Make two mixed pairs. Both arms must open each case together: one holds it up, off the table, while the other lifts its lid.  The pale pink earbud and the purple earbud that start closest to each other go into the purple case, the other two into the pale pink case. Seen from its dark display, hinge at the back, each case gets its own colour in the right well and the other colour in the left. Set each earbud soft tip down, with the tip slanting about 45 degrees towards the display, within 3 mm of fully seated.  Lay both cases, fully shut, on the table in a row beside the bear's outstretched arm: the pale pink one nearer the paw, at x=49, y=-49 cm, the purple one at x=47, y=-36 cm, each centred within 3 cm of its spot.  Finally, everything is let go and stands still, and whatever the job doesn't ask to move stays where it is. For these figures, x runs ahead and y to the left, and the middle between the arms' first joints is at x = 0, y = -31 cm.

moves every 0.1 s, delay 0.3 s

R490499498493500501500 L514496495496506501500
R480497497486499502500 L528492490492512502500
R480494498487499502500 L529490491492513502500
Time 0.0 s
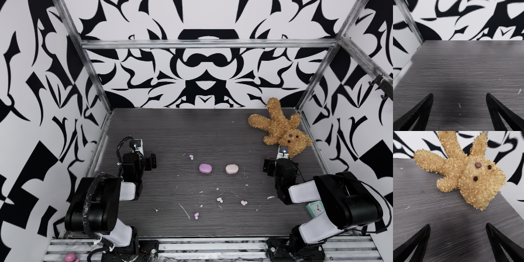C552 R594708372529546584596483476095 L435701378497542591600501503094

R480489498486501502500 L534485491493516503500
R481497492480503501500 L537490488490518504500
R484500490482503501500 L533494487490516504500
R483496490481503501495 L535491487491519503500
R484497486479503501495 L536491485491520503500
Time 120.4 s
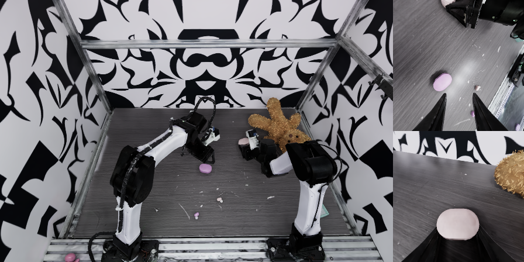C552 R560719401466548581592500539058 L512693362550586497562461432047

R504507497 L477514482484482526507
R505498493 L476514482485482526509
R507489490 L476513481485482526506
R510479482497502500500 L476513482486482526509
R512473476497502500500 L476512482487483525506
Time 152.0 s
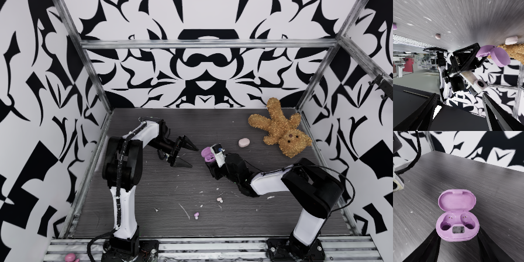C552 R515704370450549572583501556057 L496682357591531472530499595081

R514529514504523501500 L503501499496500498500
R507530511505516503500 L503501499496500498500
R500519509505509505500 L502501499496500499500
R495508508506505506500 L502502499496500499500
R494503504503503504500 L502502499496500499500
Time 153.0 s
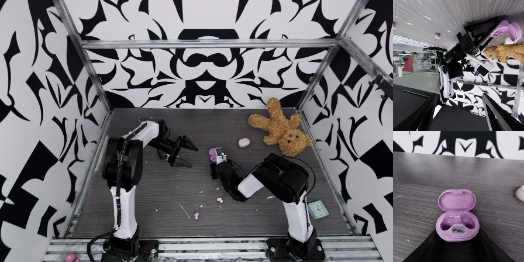C552 R522719377480545587597499523057 L496681358591530472530499595081

R495502500499500500514 L490491493512504527500
R495502500 L495498488514505526500
R496490494 L505510482515509524495
R497478488 L511519482517511523495
R500466481 L511523485517511520491
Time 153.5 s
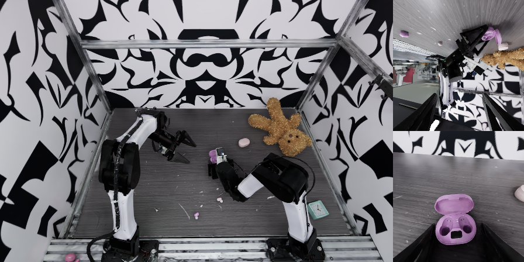C552 R522719377481545587598499522078 L494677359582550474532497595081

R504456476498501500500 L509522489517510517492
R507456476 L507517494517508515495
R519469475491502497494 L507514496517509514495
R531483472485501494494 L508513495517509513495
R538492471481501492500 L508513495517510513500
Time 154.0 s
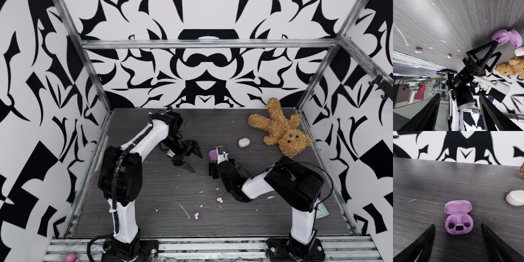C552 R522708373479544587597500523078 L500683350565570471547492588070

R541497470478500491492 L508513494516510513495
R543501469476500491494 L509512495517511513500
R541504468475499491500 L508512496516510512500
R539501467475498492492 L508512496516511512495
R538496467475498493494 L508512496515511512500
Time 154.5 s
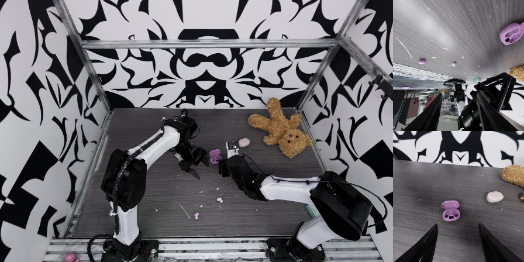C552 R530695367481551584598501522069 L505688345552581473560489580063

R535491469476498494495 L508512497515512512500
R535489468476498494492 L509514497514512513500
R536490465476497493494 L509515498514513513500
R535492464476496493500 L510516500513513513500
R537490462476496494492 L510517500512514513495
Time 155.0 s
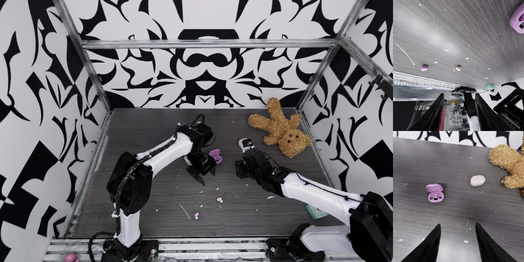C552 R548692359488572568598498519057 L510693338536590476574489567056

R537488462476495494494 L510517499512515513495
R535487462476495495495 L509515498511514513494
R532493462477495495494 L508516496510515514492
R527499463479495496494 L508515496509515514493
R523503465481495496500 L506514497509514514500
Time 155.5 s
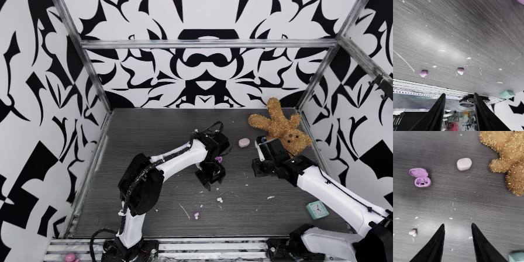C552 R563686352493587550598497518046 L516698333521596480585493553051

R515501471485495498500 L502511500508511512500
R507497479490495499500 L499511502507509510500
R501496484493496500500 L497511504506507509500
R499495487495497500500 L498512504506507508500
R499495488496498501500 L499512503505507507500
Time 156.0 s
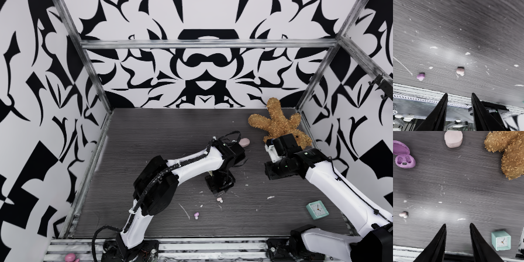C552 R573687345497594533598496520041 L522703329507598482592500539043

R499494489496498501500 L500511503505507507500
R499494489496498501500 L500510503505507506500
R499494490496499501500 L500510503506507506500
R500494490497499501500 L499509503506506506500
R500494490497499500500 L499507505505505505500
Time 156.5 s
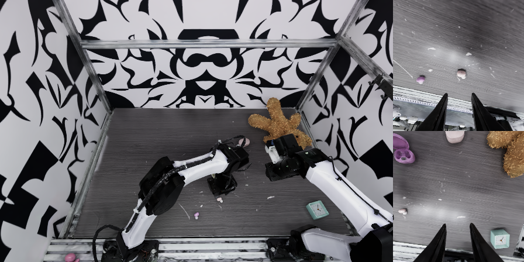C552 R573687344497595531597496522041 L522706328501599483594505534043

R500495490497499500500 L498506507505504505500
R500495490497499500500 L497504508505503504500
R500495490497499500500 L497503507505503504500
R500495490497499500500 L497503507505503504500
R500495490497499500500 L496503507505503504500
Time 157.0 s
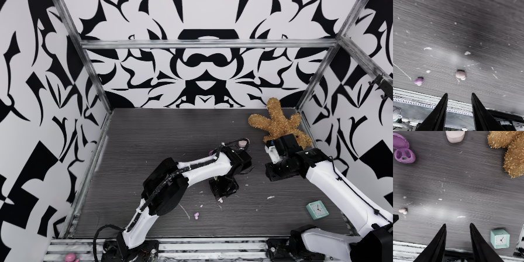C552 R573687344497595531597496523041 L523708327498599484595507531043

R500495491497499501500 L497502506505503504500
R499495493 L497502506504503504500
R499498495 L497502506504503504500
R499500497 L497503506504503504500
R499500498 L496504506504503504500
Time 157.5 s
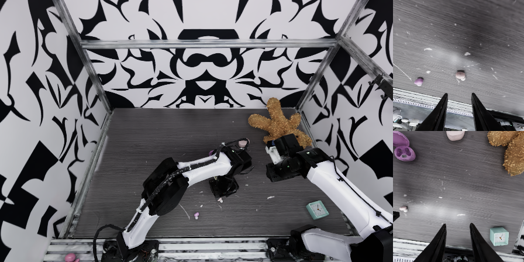C552 R573686342497595530597496523041 L523708327498599484595507531043

L496504506504503504500
L496504506504503504500
L496504506504503504500
L496504506504503504500
L496504506504503504500
L497503505504502503500
L498501503503502502500
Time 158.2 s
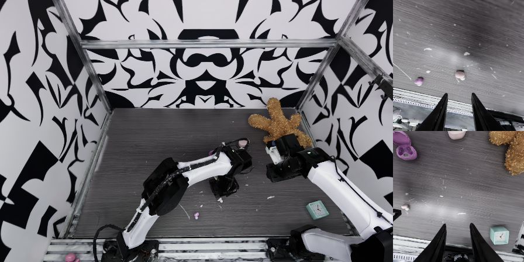C552 R573685342496596529597497523041 L523708327498599485595507530043

hold
hold
hold
L499508502501504500500
L499515503501507500500
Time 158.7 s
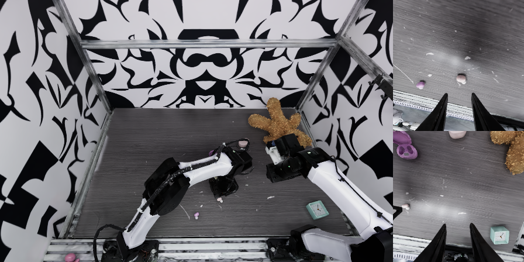C552 R573685341496596528597497524041 L522709328495599487595508529043

L499520504500509500500
L499521503500508500500
L500520503500505500500
L500516503501503499500
L501515504
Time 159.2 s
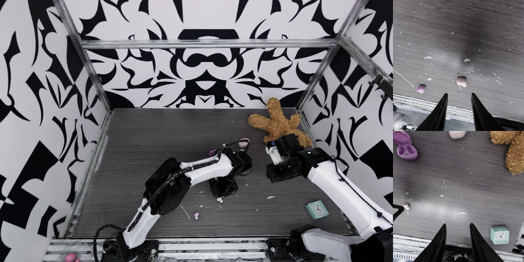C552 R573685341496596528597497524041 L522711329494599488597509523043

L500513503
L501513503
L500513503
L500515502
L499513502
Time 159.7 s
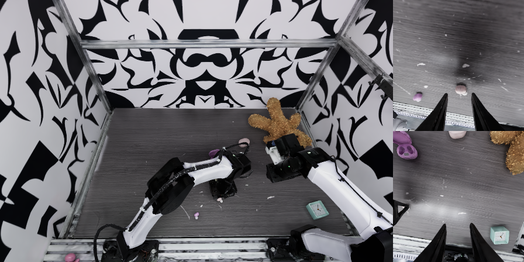C552 R573685341496596528597497524041 L522716329493599488598509519043

L499510502
L500507502
L499506502
L499506502
L498505502
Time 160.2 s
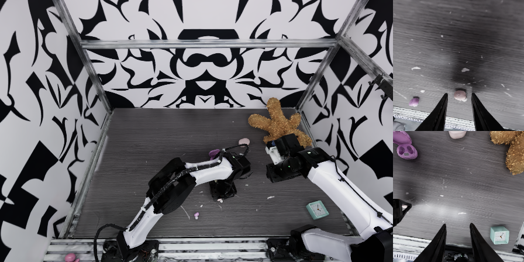C552 R573685341496596528597497524041 L522718329493599488598509519043

L499504502
L499503501
L499503501
L498503501
L498503501
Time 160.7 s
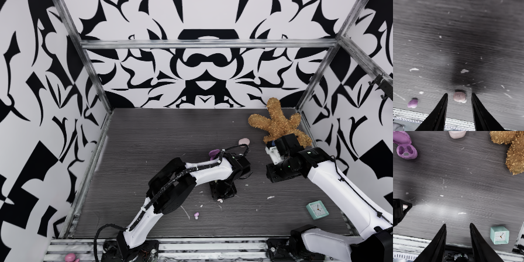C552 R573685341496596528597497524041 L522719329494599489598508519043

L498503501
L498503501
L499503501
L499503501
L500502501
L499502502
L499502501
L499502501
L499502501
L499502501
L499502501
L499502501
L499502501
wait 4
